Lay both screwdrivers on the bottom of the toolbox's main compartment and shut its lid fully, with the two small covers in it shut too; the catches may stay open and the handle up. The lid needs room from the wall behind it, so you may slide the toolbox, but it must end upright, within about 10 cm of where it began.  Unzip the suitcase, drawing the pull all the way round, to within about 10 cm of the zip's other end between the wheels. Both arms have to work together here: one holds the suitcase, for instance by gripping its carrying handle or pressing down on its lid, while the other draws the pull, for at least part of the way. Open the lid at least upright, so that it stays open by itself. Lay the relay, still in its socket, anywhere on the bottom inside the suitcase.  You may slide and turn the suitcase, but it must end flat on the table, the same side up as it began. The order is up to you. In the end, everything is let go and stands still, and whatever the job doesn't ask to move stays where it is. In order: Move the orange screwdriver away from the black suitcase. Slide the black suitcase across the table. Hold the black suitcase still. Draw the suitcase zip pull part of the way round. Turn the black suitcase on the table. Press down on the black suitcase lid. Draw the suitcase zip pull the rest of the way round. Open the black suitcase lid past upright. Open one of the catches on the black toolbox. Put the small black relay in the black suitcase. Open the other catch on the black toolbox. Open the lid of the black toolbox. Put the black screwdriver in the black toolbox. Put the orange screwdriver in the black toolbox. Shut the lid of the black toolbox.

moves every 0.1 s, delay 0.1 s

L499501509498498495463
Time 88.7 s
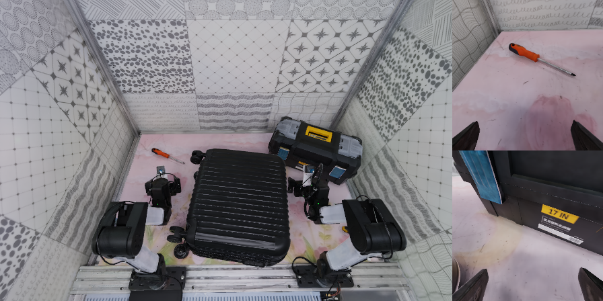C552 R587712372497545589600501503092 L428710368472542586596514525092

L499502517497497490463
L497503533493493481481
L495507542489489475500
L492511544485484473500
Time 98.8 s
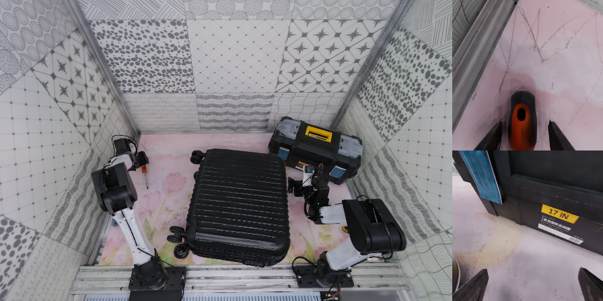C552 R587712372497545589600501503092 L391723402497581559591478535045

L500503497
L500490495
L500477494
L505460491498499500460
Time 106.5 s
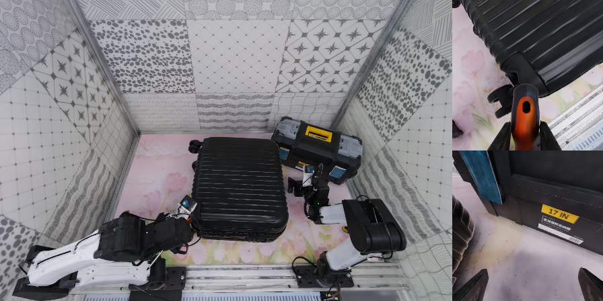C552 R587712372497545589600501503092 L468667301525580555582513444027

hold
L496493509502494499490
L491486517504489498490
L479477534506478500490
L469473546507470504490
L461486557503467514490
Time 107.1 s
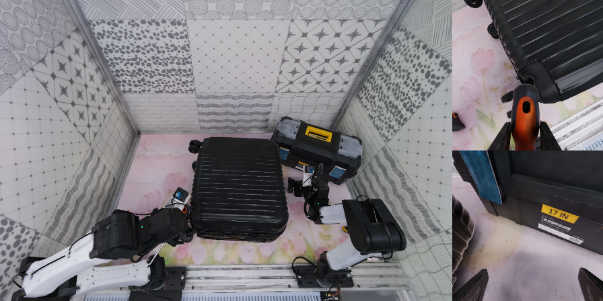C552 R587712372497545589600501503092 L461661309514578561593511465027

L458501561497469521490
L455523563487473525490
L455536562480477523490
L454544560479481515490
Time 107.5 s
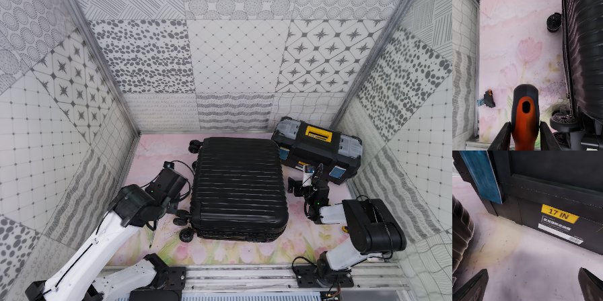C552 R587712372497545589600501503092 L445666328471583548595532501027

L455547557480483508490
L454544558487484498490
L454541561493484493490
L454537567501485488490
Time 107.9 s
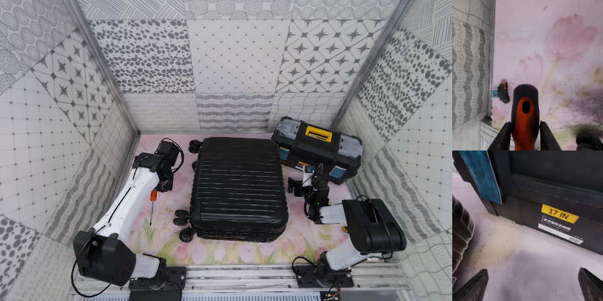C552 R587712372497545589600501503092 L428682345459589519591538517027

L455535570507486486490
L455532573513490484490
L454531575517493484490
L453534575520497485490
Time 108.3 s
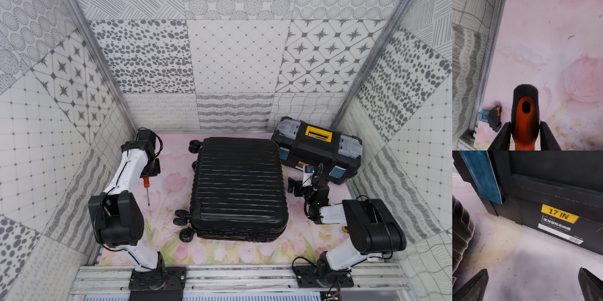C552 R587712372497545589600501503092 L413692363467593518590525535027

L453537575521501487490
L460540565520504489490
L466540557519507492490
L480538541514507495490
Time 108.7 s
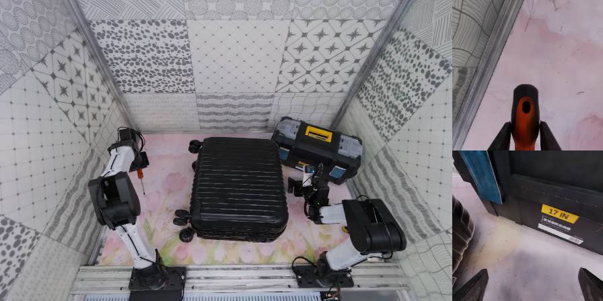C552 R587712372497545589600501503092 L395707382479592533590506543027

L491537529511507498490
L499533518507506499490
L501533510504504499490
L500530506502503500490
